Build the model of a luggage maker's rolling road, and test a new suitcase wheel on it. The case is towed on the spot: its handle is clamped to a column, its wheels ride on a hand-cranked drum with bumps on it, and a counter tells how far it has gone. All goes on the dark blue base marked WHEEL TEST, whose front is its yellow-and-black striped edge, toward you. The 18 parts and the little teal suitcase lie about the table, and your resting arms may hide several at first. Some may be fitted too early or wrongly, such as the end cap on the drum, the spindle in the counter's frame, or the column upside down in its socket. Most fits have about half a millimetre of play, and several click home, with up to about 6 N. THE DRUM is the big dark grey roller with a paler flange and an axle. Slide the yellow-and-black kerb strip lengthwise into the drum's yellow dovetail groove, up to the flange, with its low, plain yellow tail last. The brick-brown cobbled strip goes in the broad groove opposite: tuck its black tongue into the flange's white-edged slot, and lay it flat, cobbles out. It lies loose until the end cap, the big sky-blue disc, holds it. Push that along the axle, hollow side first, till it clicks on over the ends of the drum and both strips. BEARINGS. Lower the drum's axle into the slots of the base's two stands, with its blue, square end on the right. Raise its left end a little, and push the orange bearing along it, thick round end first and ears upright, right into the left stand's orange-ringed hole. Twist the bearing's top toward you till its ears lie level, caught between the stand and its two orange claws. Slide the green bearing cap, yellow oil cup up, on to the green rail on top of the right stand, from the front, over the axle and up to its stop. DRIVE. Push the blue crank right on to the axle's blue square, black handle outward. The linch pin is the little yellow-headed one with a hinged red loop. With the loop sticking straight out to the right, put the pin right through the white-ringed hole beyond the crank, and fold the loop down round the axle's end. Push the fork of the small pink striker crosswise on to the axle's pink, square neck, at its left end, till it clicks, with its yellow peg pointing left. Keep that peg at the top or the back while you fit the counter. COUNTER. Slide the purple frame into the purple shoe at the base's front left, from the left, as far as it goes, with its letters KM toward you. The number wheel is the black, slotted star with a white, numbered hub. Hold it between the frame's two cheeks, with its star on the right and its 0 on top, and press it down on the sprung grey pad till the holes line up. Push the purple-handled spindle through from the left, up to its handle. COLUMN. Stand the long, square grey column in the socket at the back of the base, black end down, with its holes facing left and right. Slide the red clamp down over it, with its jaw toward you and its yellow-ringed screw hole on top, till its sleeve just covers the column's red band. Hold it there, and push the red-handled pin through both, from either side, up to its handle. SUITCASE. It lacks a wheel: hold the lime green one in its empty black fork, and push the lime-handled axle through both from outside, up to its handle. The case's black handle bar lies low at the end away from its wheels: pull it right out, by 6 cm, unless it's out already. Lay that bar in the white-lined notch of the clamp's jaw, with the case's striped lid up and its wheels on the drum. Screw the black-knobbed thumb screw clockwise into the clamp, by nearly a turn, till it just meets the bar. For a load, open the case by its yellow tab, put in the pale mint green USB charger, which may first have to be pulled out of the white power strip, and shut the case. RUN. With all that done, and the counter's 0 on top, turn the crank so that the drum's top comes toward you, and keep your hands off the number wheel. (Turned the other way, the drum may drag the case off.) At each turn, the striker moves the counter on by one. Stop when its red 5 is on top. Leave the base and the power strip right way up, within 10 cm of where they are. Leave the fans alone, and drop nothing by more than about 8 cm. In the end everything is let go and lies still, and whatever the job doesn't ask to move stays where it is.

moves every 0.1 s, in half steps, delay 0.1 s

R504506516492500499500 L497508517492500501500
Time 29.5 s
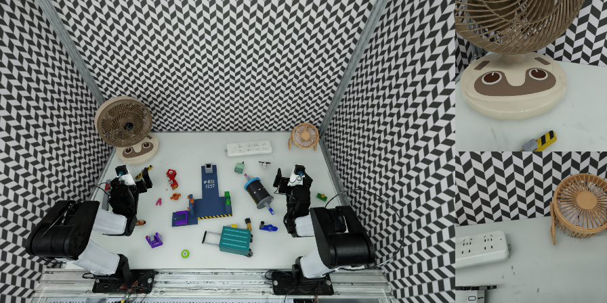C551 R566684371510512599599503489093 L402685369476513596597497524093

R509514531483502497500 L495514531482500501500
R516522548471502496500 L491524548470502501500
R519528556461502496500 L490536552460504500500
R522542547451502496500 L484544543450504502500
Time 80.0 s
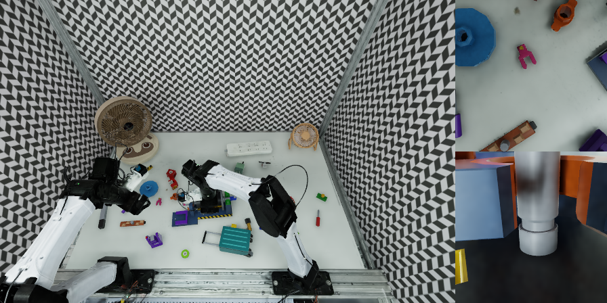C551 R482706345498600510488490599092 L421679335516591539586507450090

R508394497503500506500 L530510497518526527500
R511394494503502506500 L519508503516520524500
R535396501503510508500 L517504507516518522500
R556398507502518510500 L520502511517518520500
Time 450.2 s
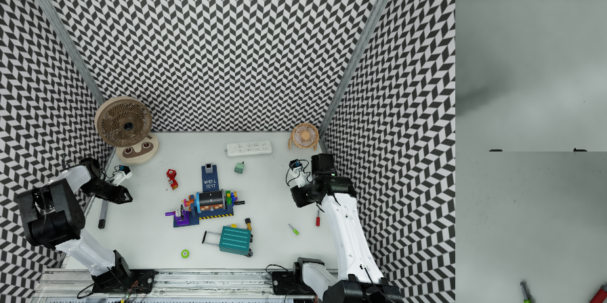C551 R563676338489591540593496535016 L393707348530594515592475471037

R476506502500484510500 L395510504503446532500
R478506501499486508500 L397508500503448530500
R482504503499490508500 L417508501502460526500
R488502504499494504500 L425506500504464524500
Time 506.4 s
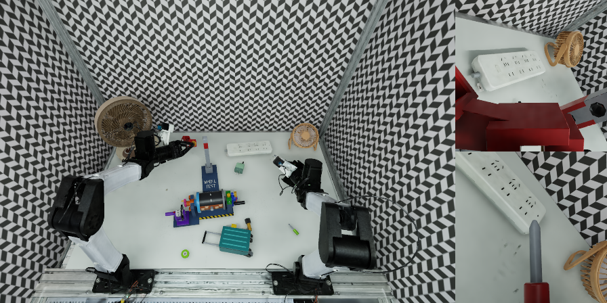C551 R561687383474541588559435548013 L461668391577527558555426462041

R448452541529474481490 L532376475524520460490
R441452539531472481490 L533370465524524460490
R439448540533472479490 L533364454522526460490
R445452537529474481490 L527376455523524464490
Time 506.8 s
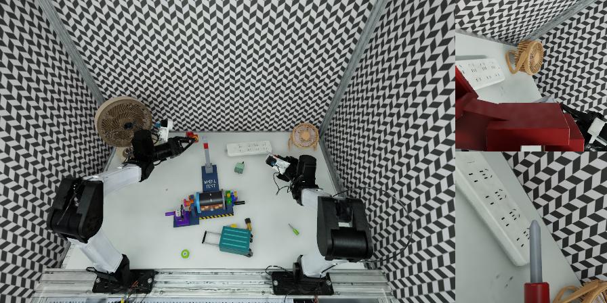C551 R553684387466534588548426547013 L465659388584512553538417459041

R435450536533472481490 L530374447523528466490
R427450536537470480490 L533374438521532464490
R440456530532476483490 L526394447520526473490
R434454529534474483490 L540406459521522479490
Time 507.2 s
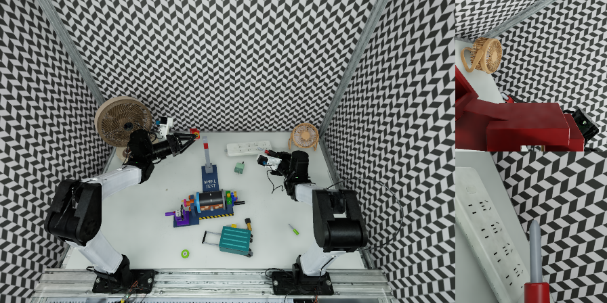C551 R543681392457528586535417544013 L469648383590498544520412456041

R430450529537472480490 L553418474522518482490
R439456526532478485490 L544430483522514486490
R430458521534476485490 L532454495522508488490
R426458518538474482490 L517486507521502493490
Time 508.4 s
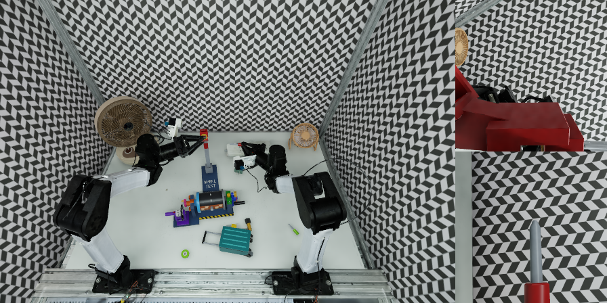C551 R515674397434509574506402518013 L477646379593489536509413451041

R466472505523490494490 L505484503514500496490
R472472504521492495490 L504484501512500496490
R475474506519492495490 L502484502510500498490
R472476504517492495490 L500482500508500499490
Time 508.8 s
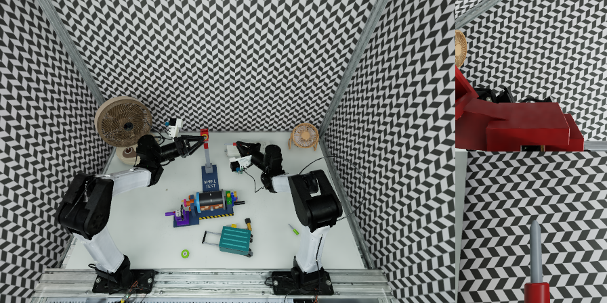C551 R510672397431506572503401510013 L478646379593488535508414449041

R470480503518492497490 L500484500506500499490
R472482502516492498490 L500486502
R472482504516492498490 L500488502
R475480506516494498490 L500492500
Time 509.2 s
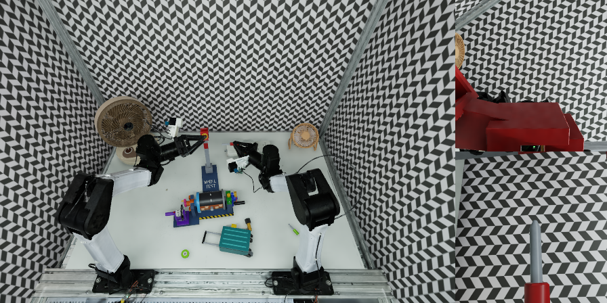C551 R507672396428504570501400506013 L478645379593487535507415448041

R481478505514496498490
R486480504512496498490
R491482505510498498490
R493482507510498500490
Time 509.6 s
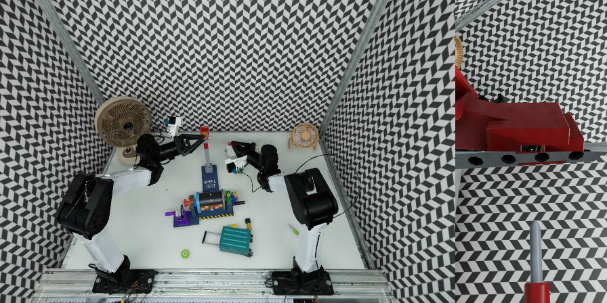C551 R505671396427503568500400504013 L478644379593486535507415447041

R493482507508498501490
R493484507508498501490
R495488505506498499490
R496494503
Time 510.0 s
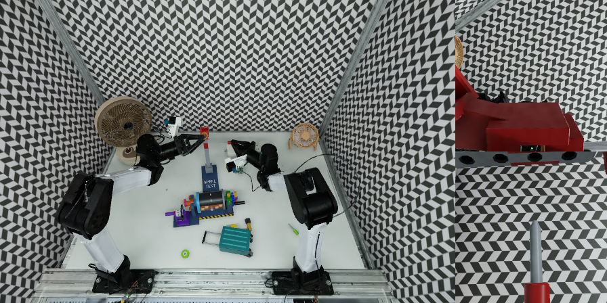C551 R504670397427501568500400501013 L478644379593486535507416447041

hold
hold
hold
hold
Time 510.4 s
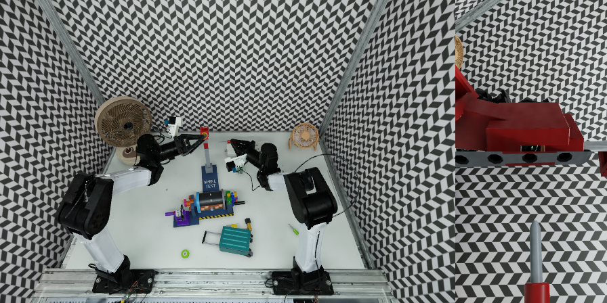C551 R504669397426500568499400500013 L478644379593486535507416447041

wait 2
L494504501
L490508504
L490508504
L492510501
L496514501
L496514501
L494512501
L494514501
L496514501
L496514503
L497514505
L495512505
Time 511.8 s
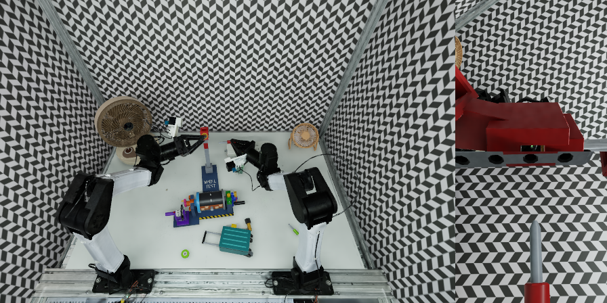C551 R504669397426500568499400500013 L478645379593486534507416446041

L497508505
hold
hold
hold
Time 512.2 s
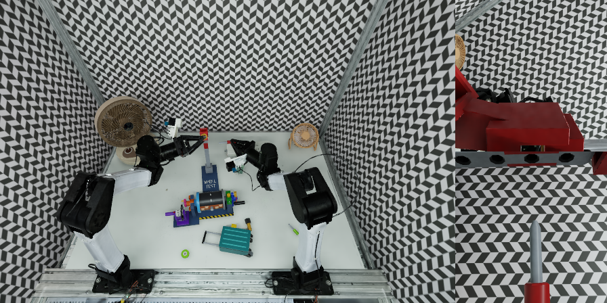C551 R504669397426501568499400500013 L477646379593486535507416447041

hold
L500502500
L500504500
L500506500
L500508498
L500508498
L500506498
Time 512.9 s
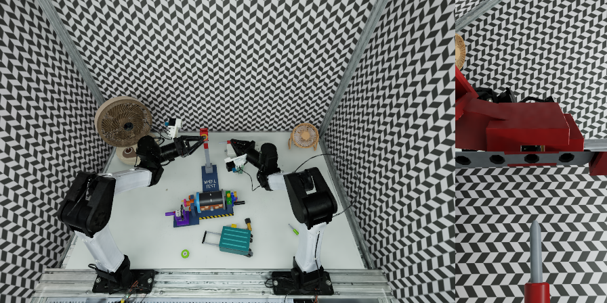C551 R504669397426501568499400500013 L477647379593486535507416447041

hold
hold
hold
L500508500496502501490
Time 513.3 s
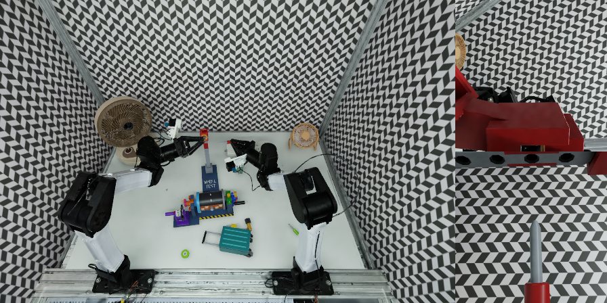C551 R504669397426501568499400500013 L477647379593486535507416447041

L500512502494502501490
L500516502494502501490
L500518502492500501490
L500518502492500501490
L500516502492500501490
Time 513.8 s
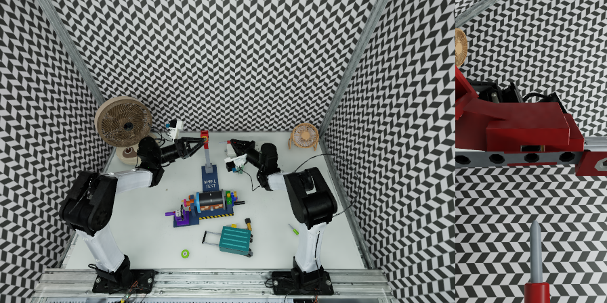C551 R504669397426501568499400500013 L478649379593487534507414449041

L500514502494500501490
L500516502
L500522502
L500528502
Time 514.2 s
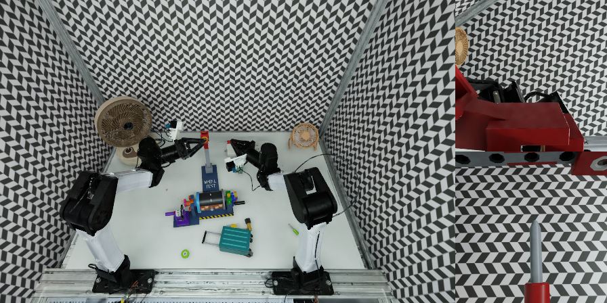C551 R504669397426501568499400500013 L478650379593487534507414449041

L500526502494500501490
L500528502492500501490
L500528502492500501490
L500530502492500501490
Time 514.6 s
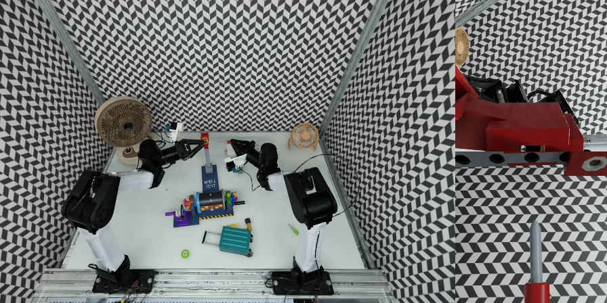C551 R504669397426501568499400500013 L478652379593487534507415448041

L500534502492500501490
L500534502490500502490
L500536502490500504490
L500536502490500504490
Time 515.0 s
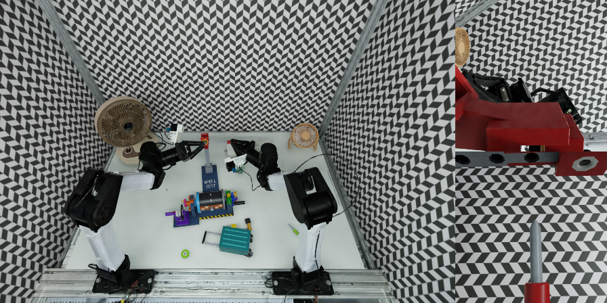C551 R504669397426501568499400500013 L478653379593486534506415447041

L500538502488500504490
L501540504488500504490
L501540504488502502490
L500542502488502502490
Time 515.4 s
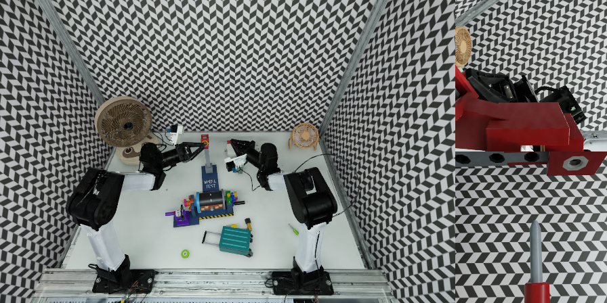C551 R504669397426501568499400500013 L478655379593486534507416447041

L500540502488502502490
L500534500490502502490
L502534500490502502490
L500536500490500502490
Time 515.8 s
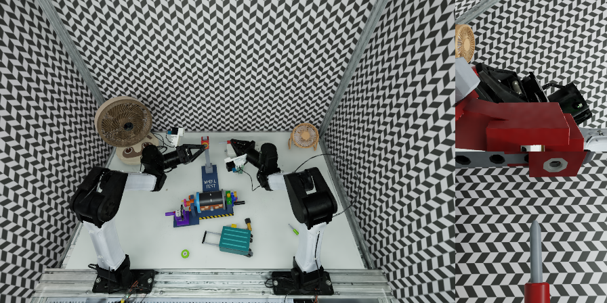C551 R504669397426501568499400500013 L477659379593486534507415447041

L500536500488500504490
L500532500490500504490
L500530502492500501490
L500528502494500501490
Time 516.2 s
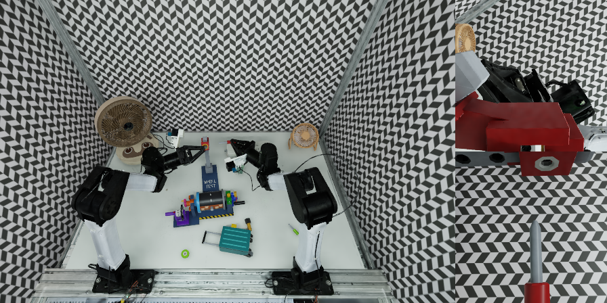C551 R504669397426501568499400500013 L477660379593486534507416447041

L500524502
L500510500498500500490
L500500500
hold
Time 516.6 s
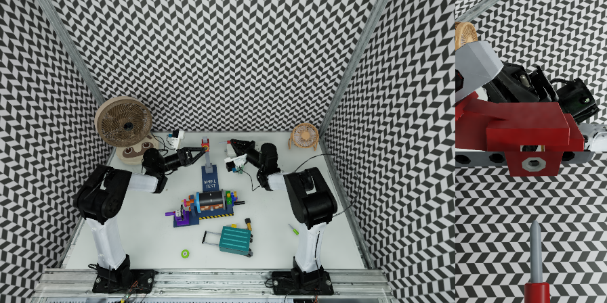C551 R504669397426501568499400500013 L477662379593486534507416447041

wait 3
R491500497
R483500497
R475500496
R473500498
R480502501
R484506504
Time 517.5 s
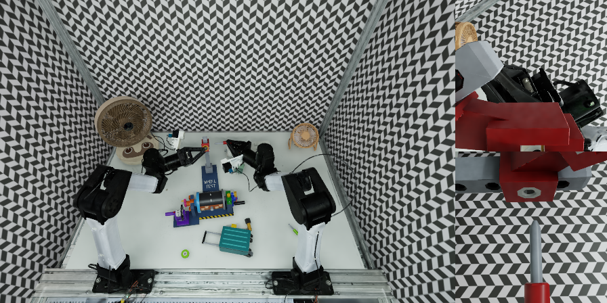C551 R499668395424500566500400499013 L477662379593486534507416447041

R489510506498506500490
R491510505496506501490
R491510505496506501490
R493506505498506500490
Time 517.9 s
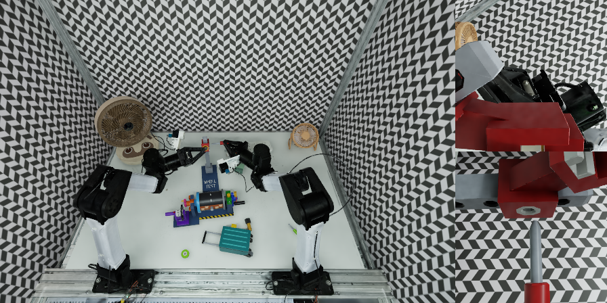C551 R496669395425500566500400499013 L477662379593486534507416447041

R493506505
R497508507
R501508506
R503508508
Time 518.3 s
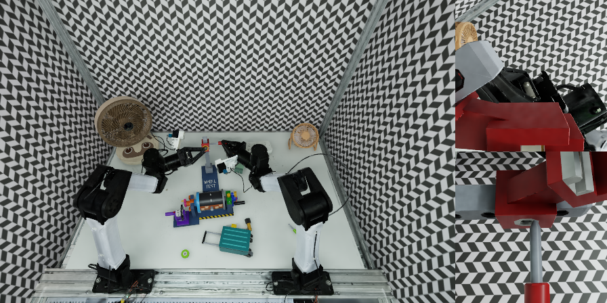C551 R494668394425499566500400499013 L477662379593486534507416447041

R505508507
R503508506
R503508506
R503508506
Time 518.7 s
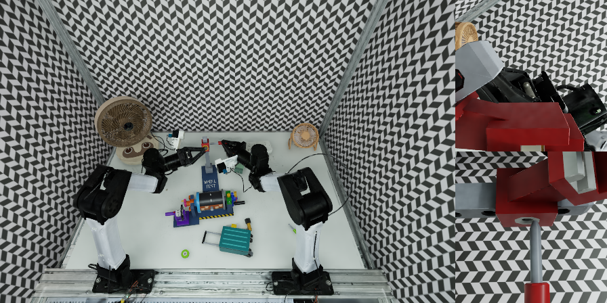C551 R495669395426500567500400499013 L477662379593486534507415447041

R503506504
hold
hold
hold
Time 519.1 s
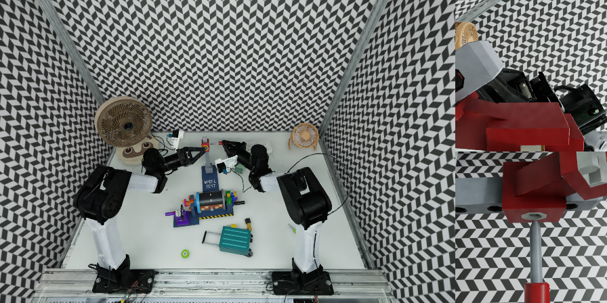C551 R495669395426500568500400500013 L477662379593486534507415447041

hold
R496500501502498500490
R494500503
R492500501504496499490
R492498499504494499490
R489498496504494499490
R489496494504494499490
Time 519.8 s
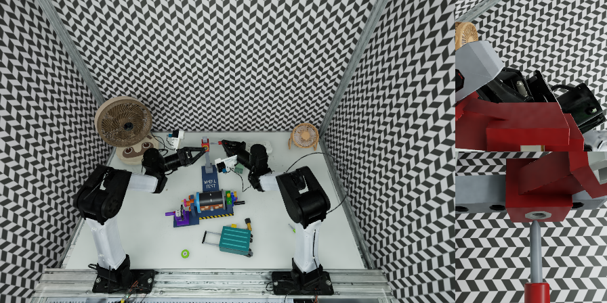C551 R495670396426500568500400500013 L477662379593486534507415447041

R491494493504496499490
R491494493504496499490
R493494495504496499490
R493494493504496499490
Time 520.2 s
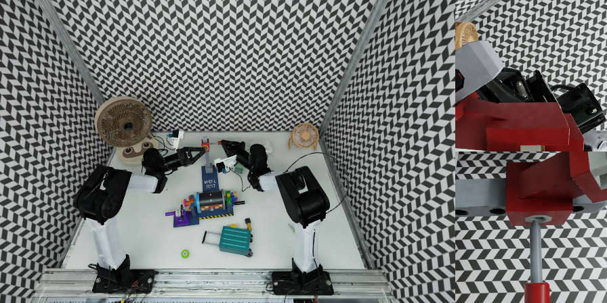C551 R494670396426500567500400500013 L477662379593486534507415447041

R493496493504496499490
R495496495
R495496495
R495496495
R497496496
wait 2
R504498501
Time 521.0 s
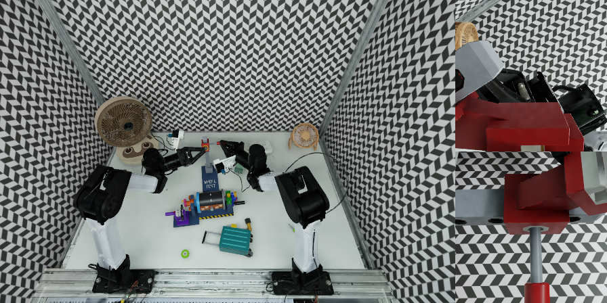C551 R493670395425500566499400499013 L477662379593486534507415447041

hold
R504500501
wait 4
R496500499
R492500499
R490500500
R488500500
R488500500
R488500500
R488500500
R488500500
R490500500
R492498499
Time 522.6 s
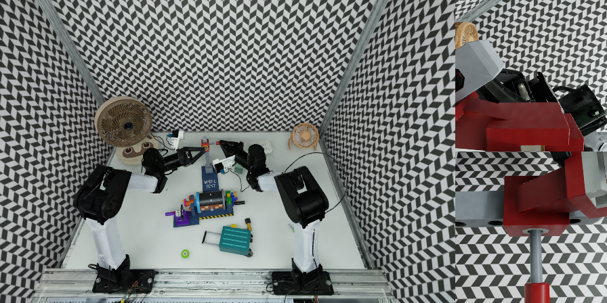C551 R492670396425499566499400498013 L477662379593486535507415447041

R496498499
hold
hold
hold
L500500500502500500514
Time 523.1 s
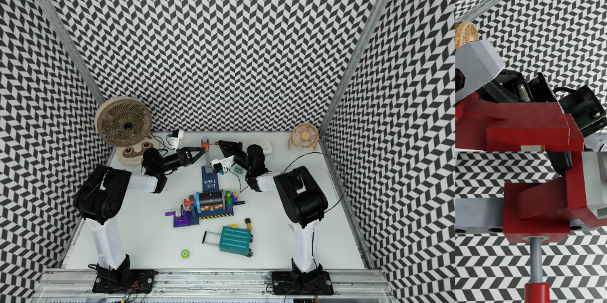C551 R491670395425499566499400498013 L477662379593486534507415447041

L500498500500500500507
hold
L498494502
L498490500508498499500
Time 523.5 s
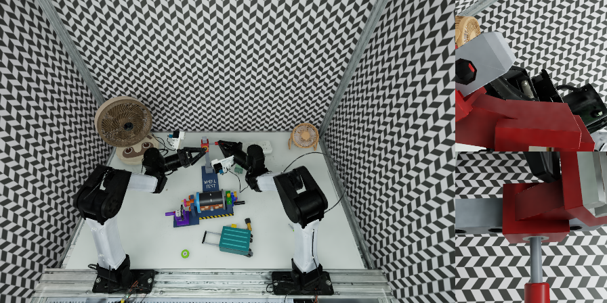C551 R491670395425499566499400498013 L477663379593488534507413450048

L498490500508498499500
L498490500508498499500
L498490500508498499500
L498492500506498499500
L500494500
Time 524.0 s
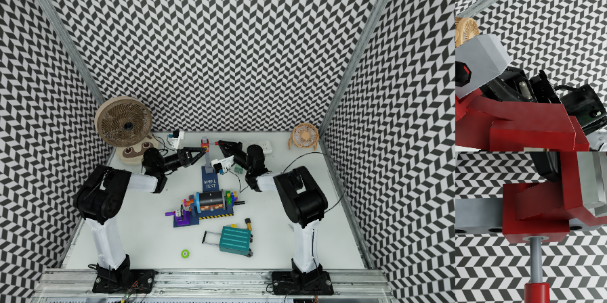C551 R491670395425499566499400498013 L477663379593487534507414449048

hold
hold
hold
R496498499
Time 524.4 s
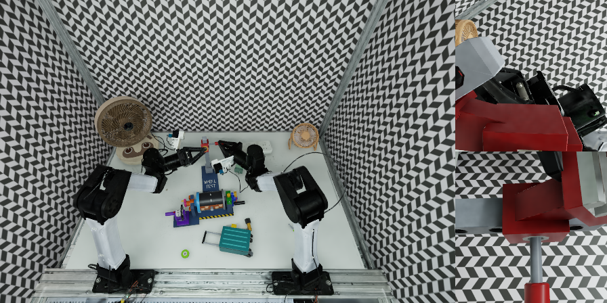C551 R491670395425499566499400498013 L477662379593486534507415448048

R491498497
R485500494500498500490
R478500491
R478500491
R474500490
R474500492
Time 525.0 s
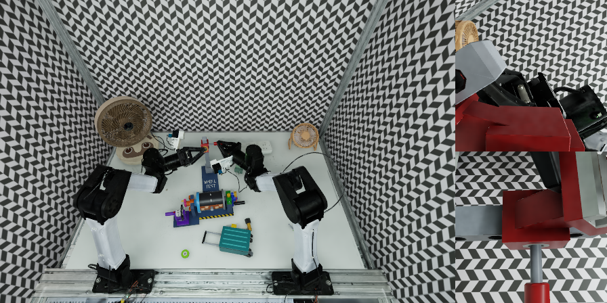C551 R489670395425500566499400499013 L477662379593486534507415448048

R475500494502498500490
R475502494
R475502494
R475502494
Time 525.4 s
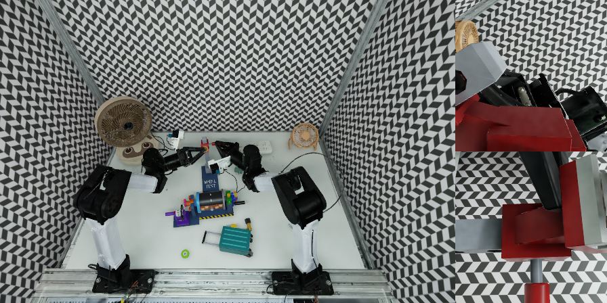C551 R487670395425500566499400499013 L477662379593486534507415448048

R475502494
R474502492504494501490
R474502488504492501490
R474500486504492501490
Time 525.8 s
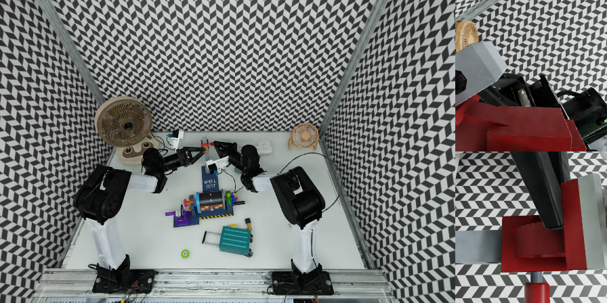C551 R486670394425500566499400499013 L477662379593486534507415448048

R471502482504490501490
R467502481504488501490
R469500481504488501490
R466500477504488501490
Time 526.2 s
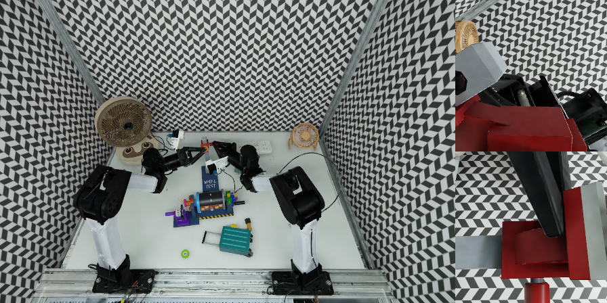C551 R485670394425500566499400499013 L477662379593486534507415448048

R463500473504486501490
R464500475504486501490
R461500472504484501490
R457500468504482501490
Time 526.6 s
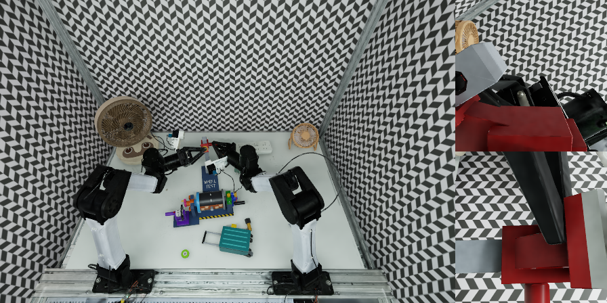C551 R485670394425500566499400499013 L477662379593486534507415448048

R454500463504480501490
R449500461504478501490
R449500461504478501490
R449498461504478501490
R449500461504478501490
R449500461504478501490
R449500461504478501490
R449498461504478501490
R500500500500500500490
hold
R498500498
R495500497
R495500497500498500514
R498500498500498500514
R514500488500500500512
R540502482
R562488468500506500522 L500502500500500500510
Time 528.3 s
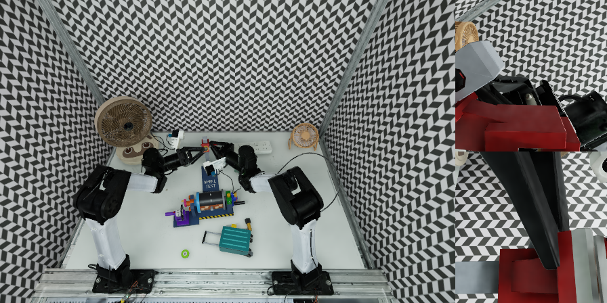C551 R482670392423500563499400499026 L477662379593486534507415448048

R572464452500506500522 L500502500498500500510
R569444461504508501511 L500502500500500500506
R561432460502508502500 L489504494
R550444458494506499500 L476504490
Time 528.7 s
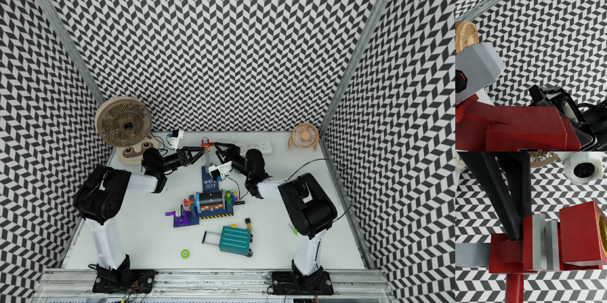C551 R489664384422498563500400497047 L477662379593486534507415448057

R549460454487504496500 L468504487
R530490449475498494500 L445502482
R511520444463494494500 L429502475
R501546451456494493500 L433502470
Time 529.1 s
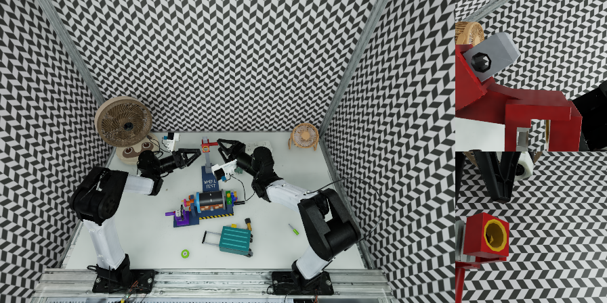C551 R492651376421497561501400496047 L471664378592487537508414450057

R490570447448490490500 L439494495505492507500
R480578438444488489500 L444488519506480515500
R477582431439486487500 L445488535506470525500
R476580425437486486500 L444504545503464530500
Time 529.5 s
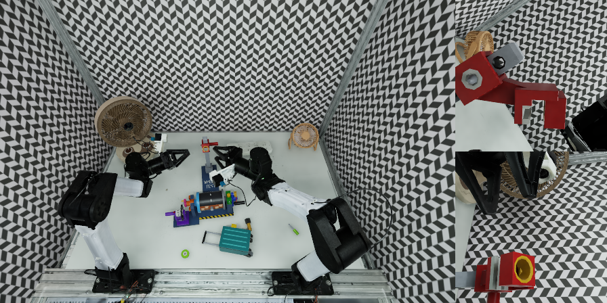C551 R488655367416511553497401515047 L460662378590489542514416448057

R492564449452492489500 L461522538496472525500
R494562448454494489500 L461534538492472528500
R493558444454492489500 L457534535493472531500
R497544452462494490500 L462520528496476527500
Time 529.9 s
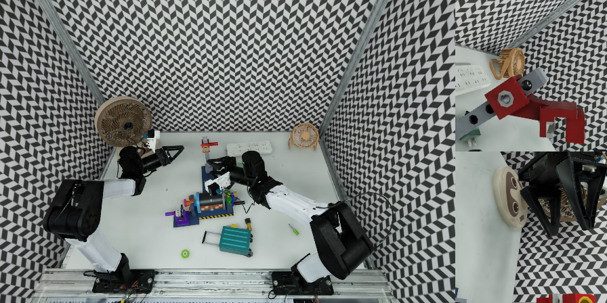C551 R483664358413526542490407536048 L454663382583500555532419451057

R495544444458494488500 L457514523497476531500
R495544440455494487500 L454520519495476535500
R496532450464496489500 L462520516494482529500
R499534441462494488500 L457522509495482533500
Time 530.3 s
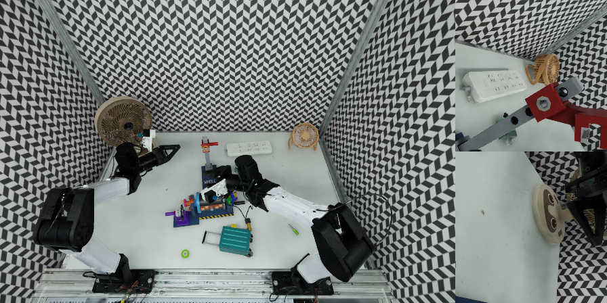C551 R479670349412538530482416551048 L448664384575512565549425457057

R502538437457494486500 L454528503492484538500
R504530447464496489500 L462522500493486531500
R505532439459494486500 L458520492491488536500
R505536430457494484500 L455524485490490540500
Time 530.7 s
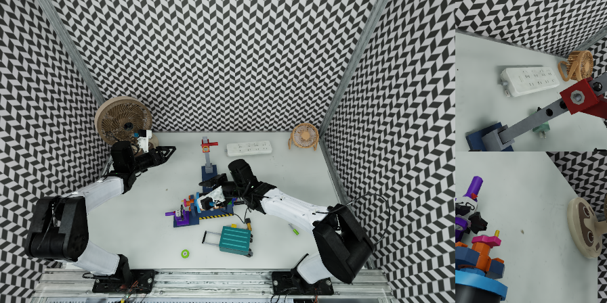C551 R477675340413546519474427563048 L443666383567525570564432463057

R507528442463496485500 L462522488491492534500
R510530434461496484500 L460522478489494536500
R513534429458496480500 L459526468486496541500
R513526441465498483500 L465522473487496534500
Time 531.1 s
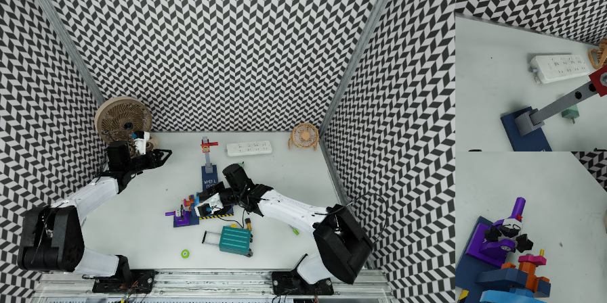C551 R476680330416554506467440573048 L437669380558539572576443469057

R514530433460496480500 L460520466487498536500
R515532429458498478500 L459524458484500541500
R515528439465498481500 L464522463485500533500
R518536432460498478500 L462518453485504535500
